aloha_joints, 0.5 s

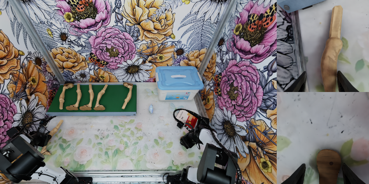R joints -23 80 37 -38 -17 -58, 231 -349 24, 25 20 -95, 59 -81 -1, 63. L joints 54 94 48 -19 24 62, 260 541 43, 56 6 -83, -19 -96 -20, 54. Camera -104 -49 901, 65 -1 -76, -1 -100 0
[0.943, 1.636, 0.830, -0.332, 0.413, 1.089, 0.57, -0.404, 1.391, 0.641, -0.662, -0.290, -1.004, 0.67]

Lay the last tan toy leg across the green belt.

[0.907, 1.682, 0.786, -0.253, 0.398, 1.056, 0.57, -0.400, 1.424, 0.642, -0.621, -0.263, -0.988, 0.67]
